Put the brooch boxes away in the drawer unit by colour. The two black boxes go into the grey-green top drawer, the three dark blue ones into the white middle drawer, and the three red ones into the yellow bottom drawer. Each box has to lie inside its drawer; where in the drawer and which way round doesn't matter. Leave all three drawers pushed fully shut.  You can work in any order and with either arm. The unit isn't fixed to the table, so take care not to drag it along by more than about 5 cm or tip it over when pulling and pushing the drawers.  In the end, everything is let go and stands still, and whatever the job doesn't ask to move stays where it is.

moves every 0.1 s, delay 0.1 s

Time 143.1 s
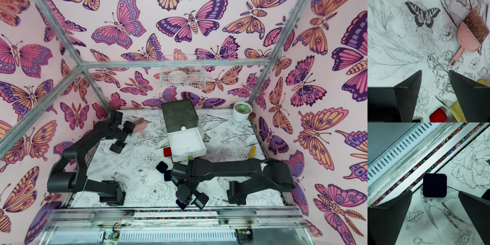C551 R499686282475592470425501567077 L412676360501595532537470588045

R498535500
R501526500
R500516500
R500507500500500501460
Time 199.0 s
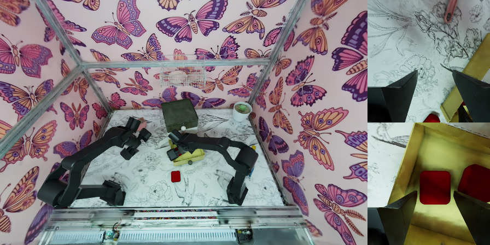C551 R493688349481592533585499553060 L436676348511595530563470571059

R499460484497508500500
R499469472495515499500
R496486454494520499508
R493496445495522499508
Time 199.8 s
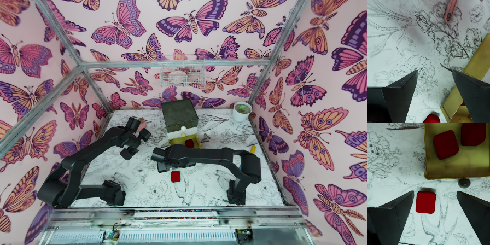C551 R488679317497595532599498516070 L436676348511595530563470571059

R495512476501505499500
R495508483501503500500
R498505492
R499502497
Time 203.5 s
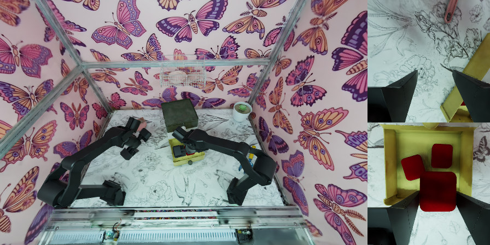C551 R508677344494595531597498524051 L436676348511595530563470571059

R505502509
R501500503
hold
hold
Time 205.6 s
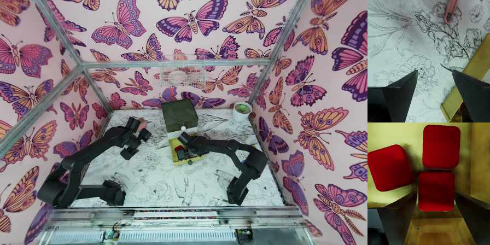C551 R510696346494595532597498524061 L436676348511595530563470571059

hold
hold
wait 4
R501488500
R501475500
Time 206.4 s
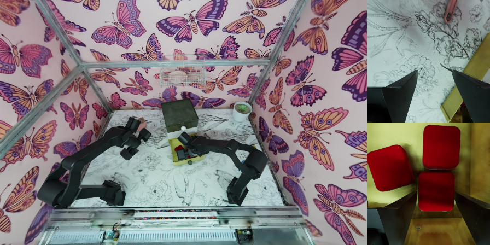C551 R510695346494595532597498525060 L436676348511595530563470571059

R501461498
R502455495501500500500
R506466481506499505500
R512482468509498508500
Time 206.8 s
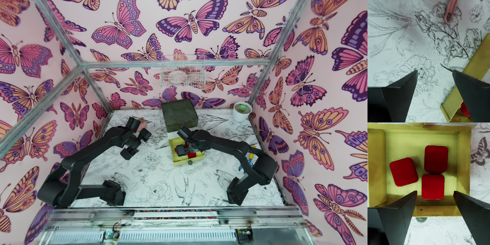C551 R511678344491593535597500525060 L436676348511595530563470571059

R513496460512496512495
R512500458513495515495
R506510465514496519494
R500515472513497522500
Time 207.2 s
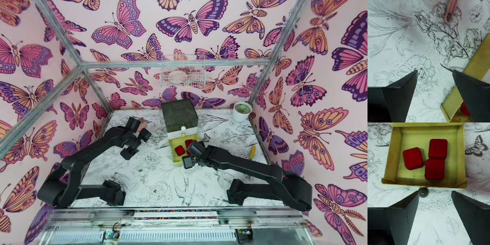C551 R515678330474584547594512531053 L436676348511595530563470571059

R489524490511501522494
R480531504509504522500
R479529513505503514500
R482523514502501505500
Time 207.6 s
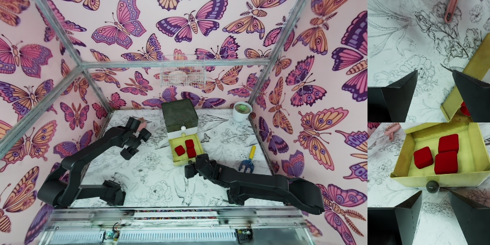C551 R509688328451563560587536533048 L436676348511595530563470571059

R486513518
R490509519
R491503528500501500500
R491502534
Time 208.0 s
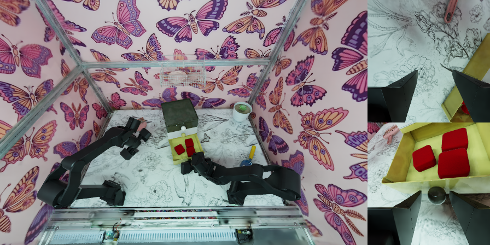C551 R505693334452564560588535532045 L436676348511595530563470571059

R490500542
R489500546
R489500548
R489501547
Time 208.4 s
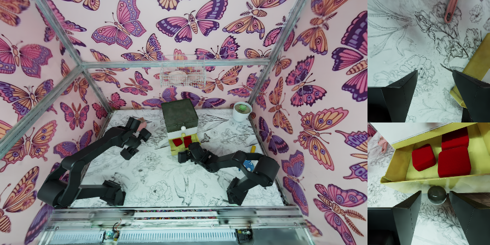C551 R500694353452564560588535532045 L436676348511595530563470571059

R491501541
R492500536
R494500526500499500500
R495501519
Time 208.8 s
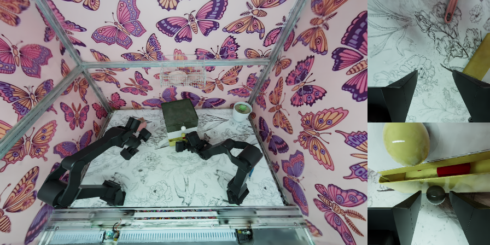C551 R497694368452564560588536532045 L436676348511595530563470571059

R497501509
R499500504
hold
hold
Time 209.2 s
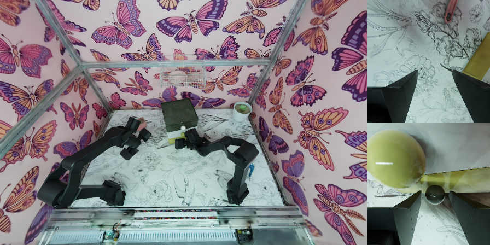C551 R496694370452565559588536532045 L436676348511595530563470571059

hold
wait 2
R506493489
R513486477
R519481469
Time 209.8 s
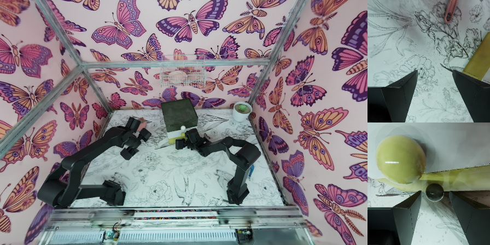C551 R498691366452565559588535533045 L436676348511595530563470571059

R520479467
R516484473
R511489481
R506494491
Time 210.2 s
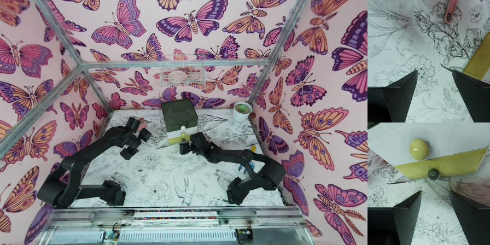C551 R505684356452564559588535533045 L436676348511595530563470571059

R503499497
hold
hold
hold
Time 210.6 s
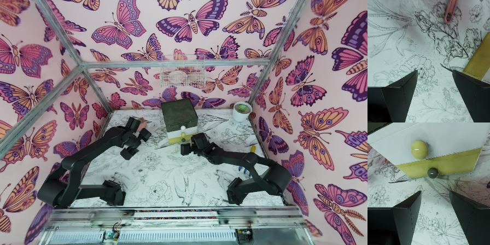C551 R505684355452564560588535532045 L436676348511595530563470571059

hold
hold
hold
hold
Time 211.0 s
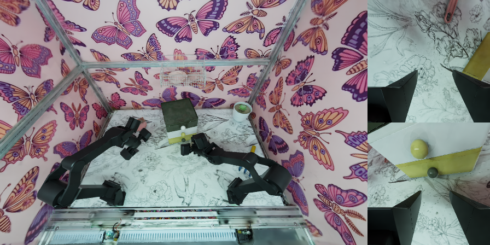C551 R505684355452565559588535532045 L436676348511595530563470571059

hold
hold
hold
hold
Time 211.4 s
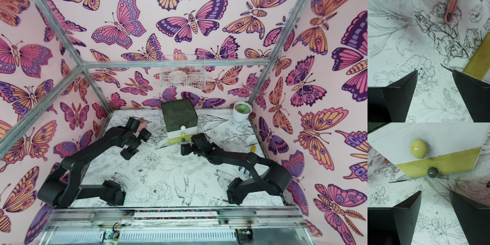C551 R505684355452565559588535532045 L436676348511595530563470571059

hold
hold
hold
hold
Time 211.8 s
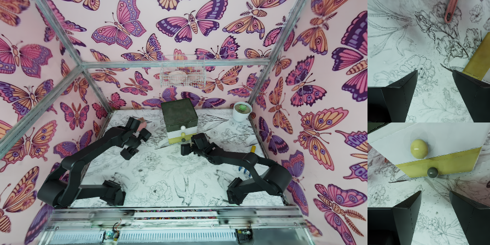C551 R505684355452565559588535532045 L436676348511595530563470571059

done
